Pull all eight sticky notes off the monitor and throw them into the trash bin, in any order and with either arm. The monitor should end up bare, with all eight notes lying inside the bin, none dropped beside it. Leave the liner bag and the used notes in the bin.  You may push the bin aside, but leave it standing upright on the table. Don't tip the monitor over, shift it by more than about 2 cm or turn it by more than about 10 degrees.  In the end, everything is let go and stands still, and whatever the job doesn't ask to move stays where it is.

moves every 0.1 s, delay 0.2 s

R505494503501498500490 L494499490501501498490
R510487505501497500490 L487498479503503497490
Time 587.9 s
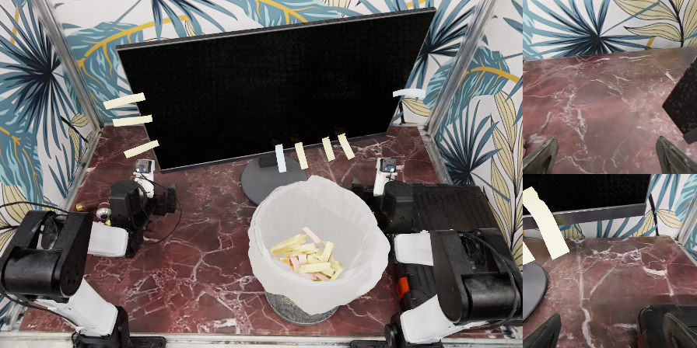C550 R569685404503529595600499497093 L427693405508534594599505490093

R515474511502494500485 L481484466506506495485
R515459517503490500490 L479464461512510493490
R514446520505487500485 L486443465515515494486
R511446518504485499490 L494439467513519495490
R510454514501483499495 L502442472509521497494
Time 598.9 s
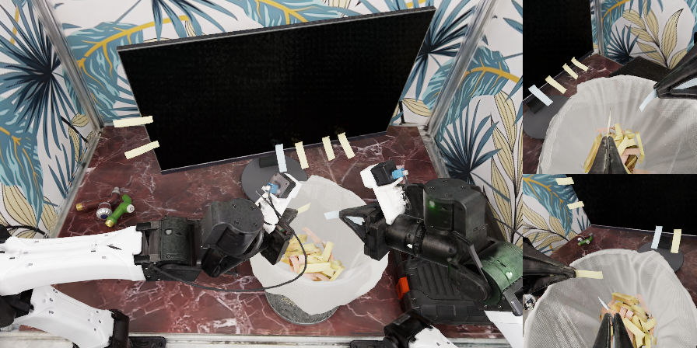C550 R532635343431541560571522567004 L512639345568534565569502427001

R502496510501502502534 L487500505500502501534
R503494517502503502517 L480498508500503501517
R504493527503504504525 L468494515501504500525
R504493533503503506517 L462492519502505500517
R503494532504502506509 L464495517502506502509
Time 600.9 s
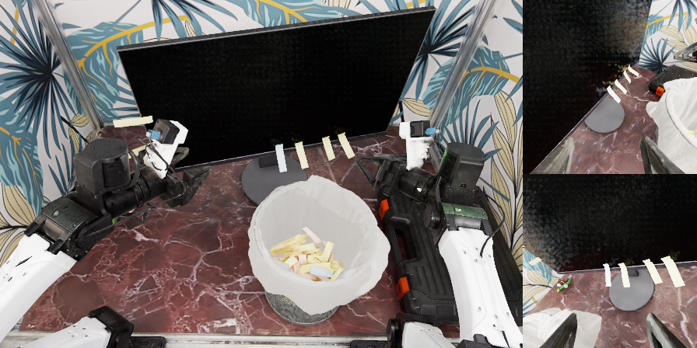C550 R552640383437521575575543550064 L466629369564525573574506433064

R512512519498499507500 L474489497503500501500
R511513519498499508500 L476486494504501500500
R511515522498498508500 L475484494504501500500
R514519525497499509500 L468483496505498500500
R513526528495498510500 L468483496505499500500
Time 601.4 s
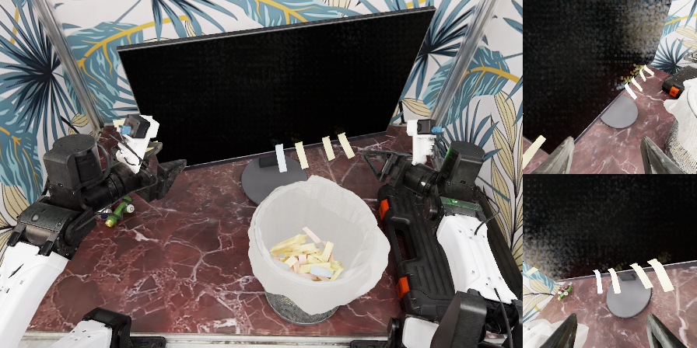C550 R558645392437517576571551548064 L452628372557524578580507440064

R510527527496497510500 L471484496505501500500
R508524525497497509500 L474486497505502500500
R504525524497497509500 L475489501505505500500
R501524522497496510500 L476491505506507499500
R499525522497495509500 L474492509506508499500
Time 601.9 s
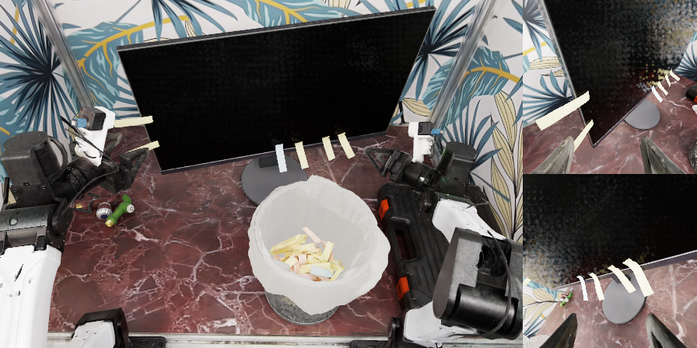C550 R564657403435515574564563544064 L435624375547520586587508451064

R498517515498496507500 L486491505506509500500
R496512512499496506500 L495493505507512500500
R494506511501496505500 L500493506507513500500
R492509511500495505500 L500494508507513500500
R493510511499495504500 L497498509505511500500
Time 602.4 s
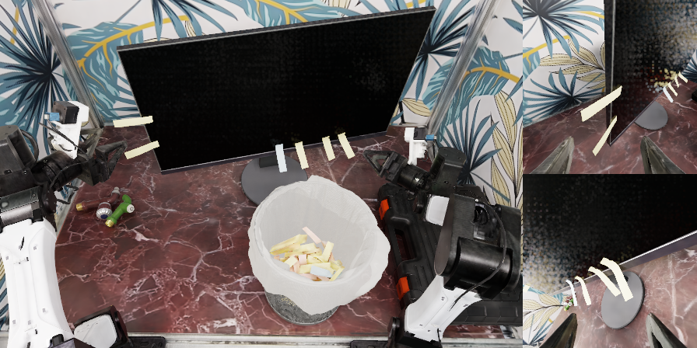C550 R565667410432512573557571541064 L424626381549518585586505449064

R494506510499496503500 L498499507505509500500
R496500508501497502500 L500496501505507501500
R495500507501497502500 L502496500505507501500
R494503507500497502500 L503499501503507501500
R493505508499497502500 L503502504502507500500
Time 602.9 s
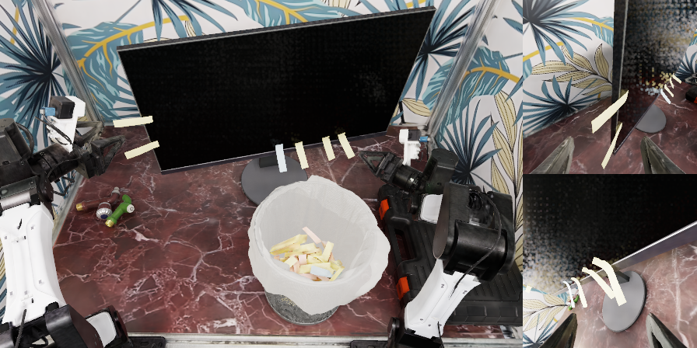C550 R564671413430510571553574542064 L422626385556515582582505443064

R493505508499497502500 L503503505502506500500
R494505508499497502500 L504501504503506500500
R496503507 L504500501502506500500
R497502505 L505501499501505499500
R497501504 L505501497500505499500
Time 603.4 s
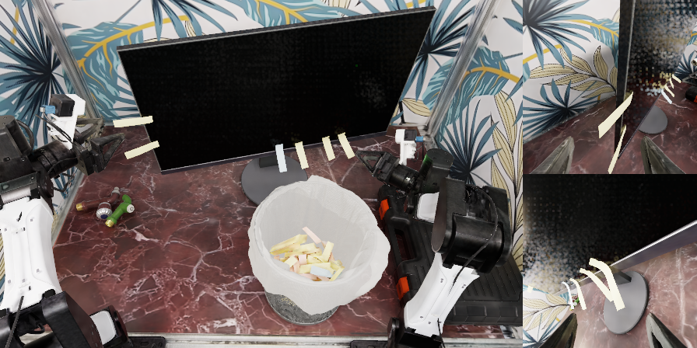C550 R562672415428509569550575542064 L421627388558513580580507441064

R497501503 L505500496501504500500
R497501503 L505500496501504499500
R497501503 L505500497500504499500
R498502503 L504501497500504499500
R499502501 L503501498
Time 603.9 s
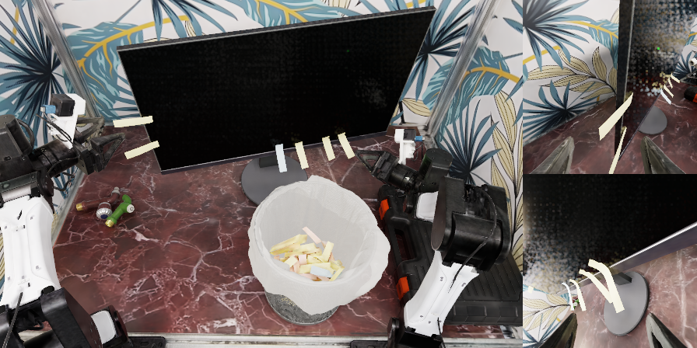C550 R562672416428508569550575543064 L422627388560512579579507439064

L501501499
hold
hold
hold
hold
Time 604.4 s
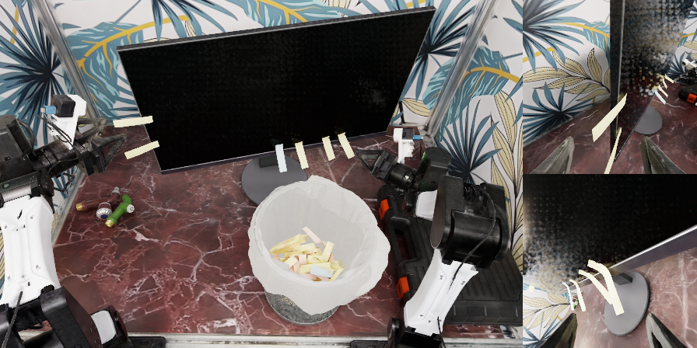C550 R561672416427508568549576543064 L423627388563511577577506436064

hold
R495500506 L505502506
R489500513 L511503512
R485500517 L514503517
R485502518 L512503520500497500500
R491501512499503500491 L510502514500495500491
R494499508499503500491 L510501507501494500491
R498497502499503500476 L511500498501494500476
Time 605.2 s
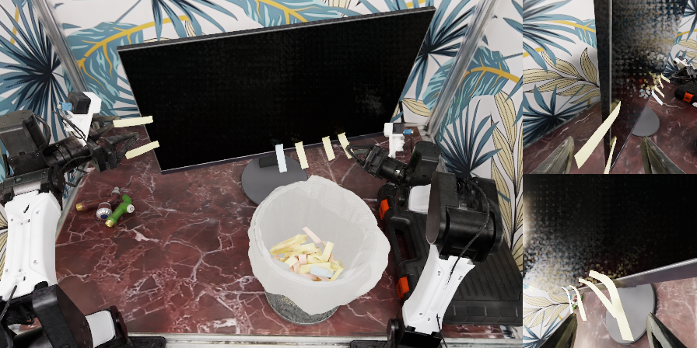C550 R556672420425508566548575545064 L428628391566512574574507433064

R498495499499503500481 L512497492502495500481
R501495499500503500471 L506492492503495501471
R502494498500503500481 L501492496502496500481
R503493497501502500471 L496495499501496500471
R504493496501502499480 L495497499500496499481
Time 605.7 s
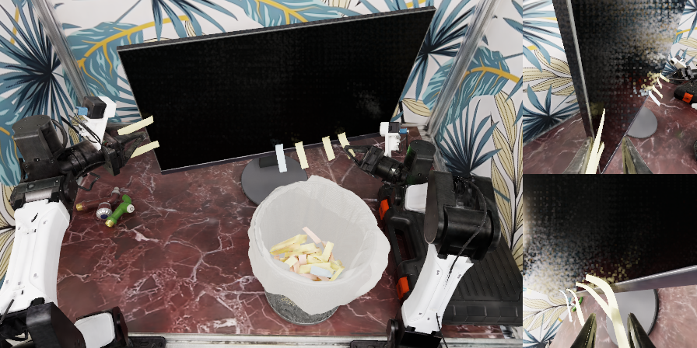C550 R554672421426509566548576544024 L434630390565513575575507434024

R508493492501502499493 L492496495500496499494
R515498492499505499500 L491495491501497499500
R514491484500505497500 L487495485
R513483476502505494500 L484495481
R505472470505503491500 L500497480499499500500
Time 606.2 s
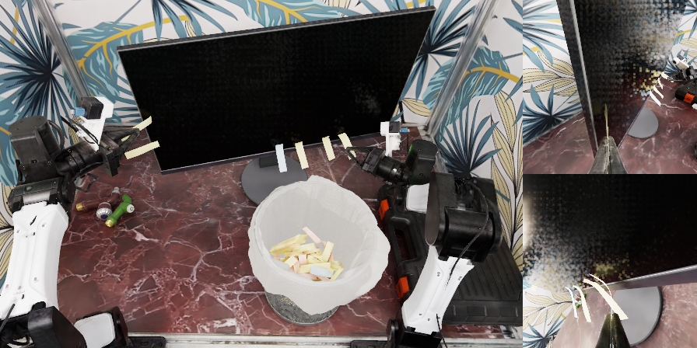C550 R554671419424508565547576545001 L433629389563512576576508436000

R498467467507502489500 L516499479498501500500
R497473469505502490500 L524501482497502501500
R496480470503503490500 L530504485497500501500
R495485471501503491500 L532507489496499501500
R494485470501503491500 L536508490495498501500
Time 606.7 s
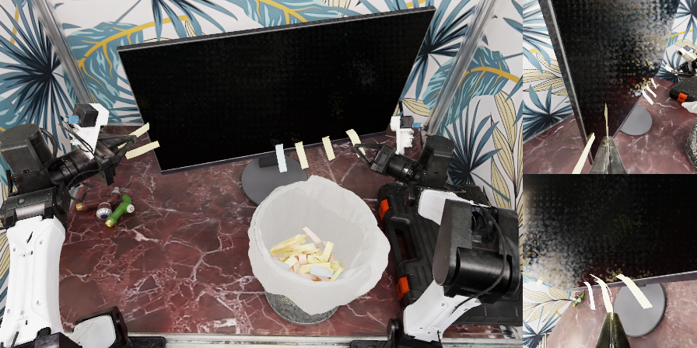C550 R555657409427509567554567550000 L435627381565512575575507434000

R492483468502502490500 L534507491494496501500
R491482467503502490500 L532507492494495501500
R492483469503502490500 L528508494494495501500
R492483469503502490500 L526508494494495501500
R492482469504503490500 L526508493495495502500
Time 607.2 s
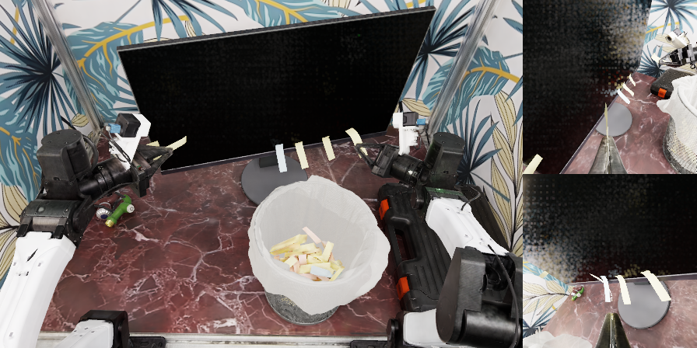C550 R552647399428513569561559553000 L453629375571517569568507427000

R492479469504502490500 L527506492495496501500
R491479467505502489500 L528505490496496501500
R491480467505502489500 L527504491496495501500
R490485465504502489500 L528503491496495501500
R491490464502502489500 L528502491496494501500
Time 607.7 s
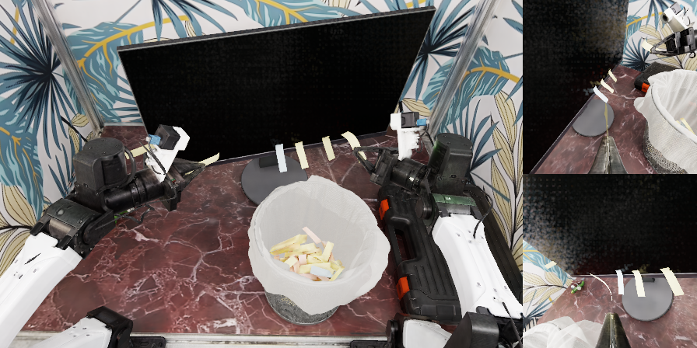C550 R546637386430516569567548557000 L471633367575524561562505422000

R491493463502501489500 L528499491497493501500
R491496463501501488500 L528495491498493500500
R496500474500502491500 L515489499499491498500
R497503474499501491500 L515488500500490497500
R497506471499501490500 L519487497500489497500
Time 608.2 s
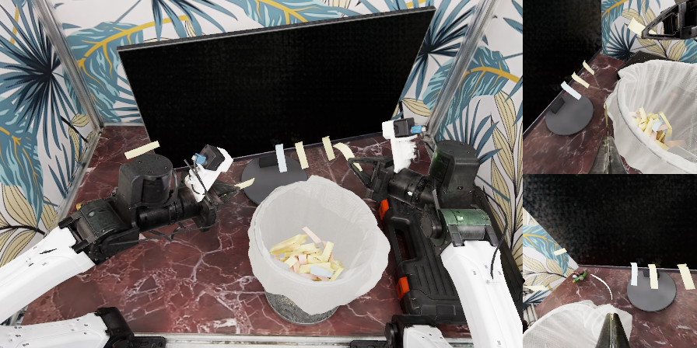C550 R540631373430520568570538561000 L486638358577533555557504418000

R493505464499500489500 L529488490500491497500
R496502470500500491500 L521486496500491496500
R499504472500501491500 L518486500500488495500
R501508474499501490500 L519484500501488494500
R500510472498500490500 L523484495501489494500
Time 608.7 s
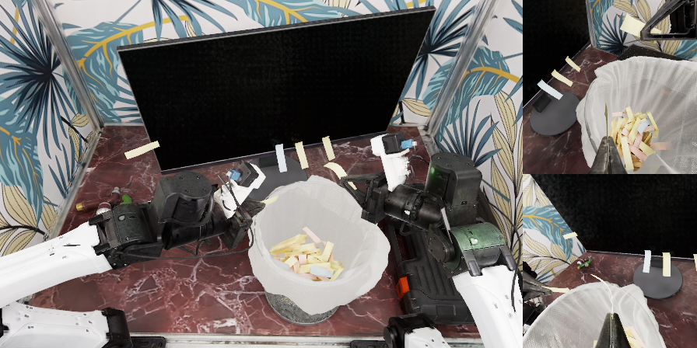C550 R535631359429527565570531564000 L498642351574539554557505418000

R502507474499500491500 L521484496501490493500
R505505483500502493500 L512482503501489493500
R506505486500502494500 L508480505502489492500
R506505488500502495500 L508479504502491492500
R505503488500501495500 L508481501502492492500
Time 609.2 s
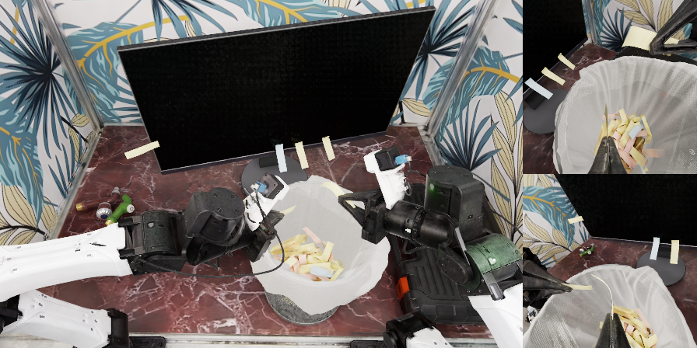C550 R532633350429535561570527566000 L507644347571541558561505421000

R505501489501501496500 L508482502502493492500
R505500491501501497500 L507482502501493492500
R505501491502501497500 L507482503501493492500
R505500490502501497500 L507481502501493492500
R505499491502501498500 L506482502501493493500
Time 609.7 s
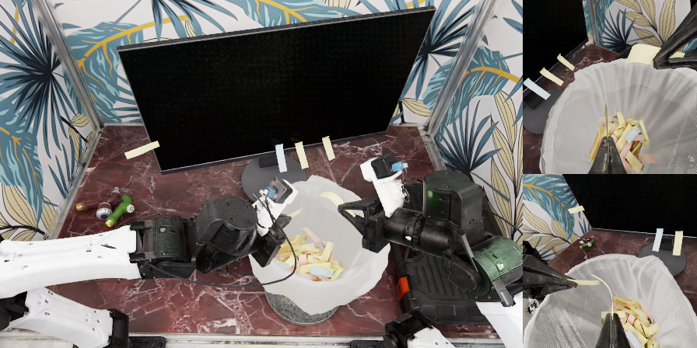C550 R532634346429540559570525567000 L510644345569540560563506423000

R506498494502502498500 L504482503501494493500
R506498498502503499500 L501482505502494493500
R505498498 L500482506502495493500
R505497499 L500483505501495493500
R505497498 L500483505501495493500
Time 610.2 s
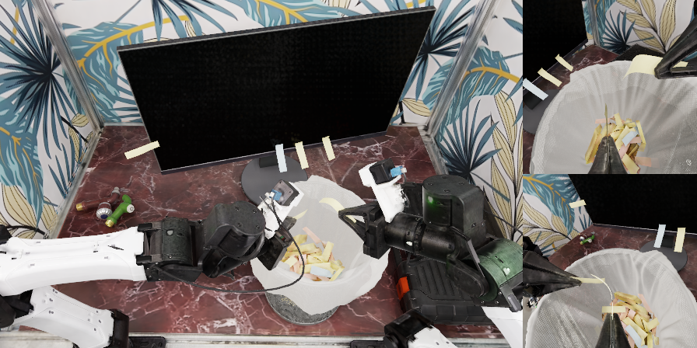C550 R532635344430542558570523568000 L512644344569540561565505424000

R504497499 L500483505501495493500
R502498499 L500485504501496494500
L500489502501497496500
L500494501
hold
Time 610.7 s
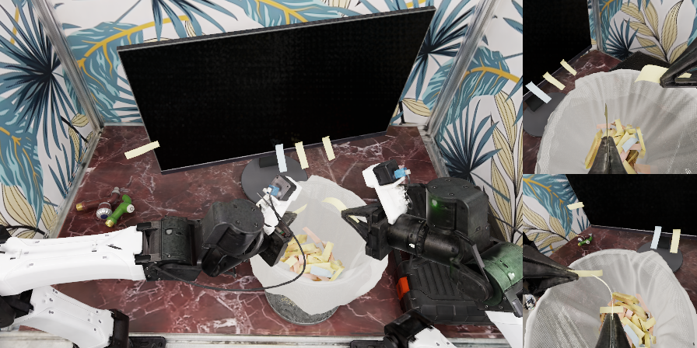C550 R533634343431541560571522567000 L512640345568536564567503426000

hold
hold
hold
R500499502500500500527 L498501501500501501528
R500498504501500501527 L496500502500501501528
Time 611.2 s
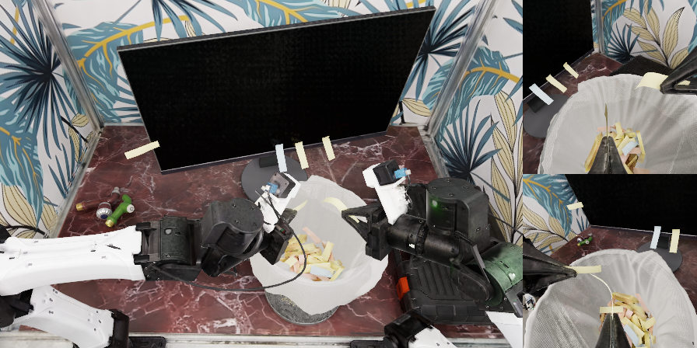C550 R533634343431541560571522567000 L512639345568535565569502427000

R500495511502501502535 L489498506500502500535
R500493518503502503517 L482497510500503500517
R501492529504502505525 L470496516501503500524
R501491536505502506517 L462499519502505501516
R500492536506500507510 L465505515502506503509
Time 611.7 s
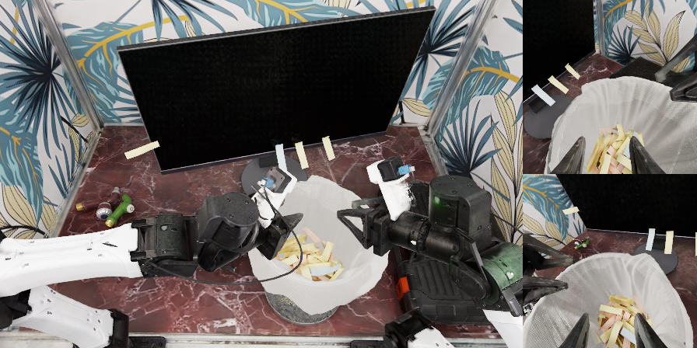C550 R535633346433539563574523563045 L510637348568533565569500428046

R499496535505498508507 L467509514502507504507
R501499535505497508506 L468512512502508505506
R503499538505498509500 L465514514502508505500
R500499528504496507500 L476513506502508504500
R501501527503496508500 L477511504502507504500
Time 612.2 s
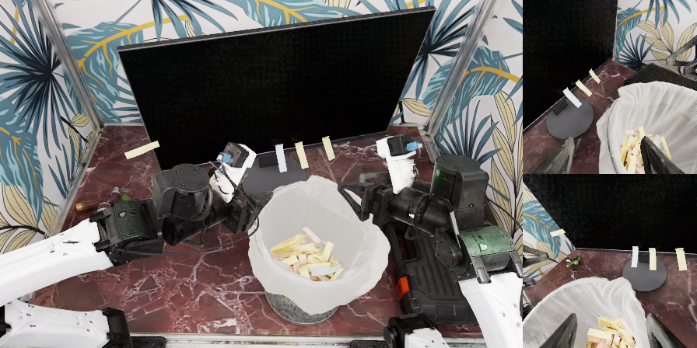C550 R539631361436531570576528558064 L494634359567529568571501429064

R504502529503496509500 L476511506503507504500
R509506535502498510500 L467509512503504503500
R505506527501497508500 L475508507503504503500
R505508525501496508500 L478506503503505503500
R506509526501496509500 L476506504503505503500
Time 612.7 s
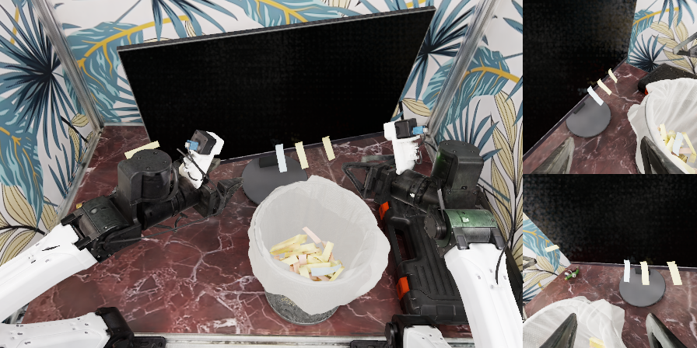C550 R542632372434524571575533558064 L482634366566527570572503431064

R510512531500497509500 L467506510504502503500
R507512524499497507500 L476507505503503503500
R505515522500496507500 L479506502503504503500
R505516522501495507500 L477505503503503502500
R508523528500495507500 L467504508504501502500
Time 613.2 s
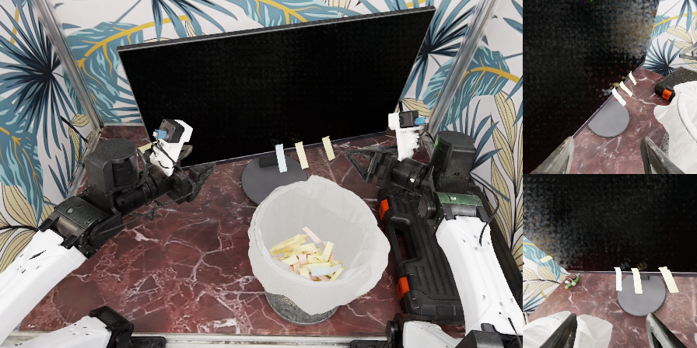C550 R546636384431520570570543557064 L468632373562523575576507435064

R507520521499496505500 L477504503503502502500
R505521518500496504500 L479503502504503502500
R504521517502495504500 L478503503504504501500
R505529522501495504500 L467502507505501501500
R505528517499496503500 L478503503504502501500
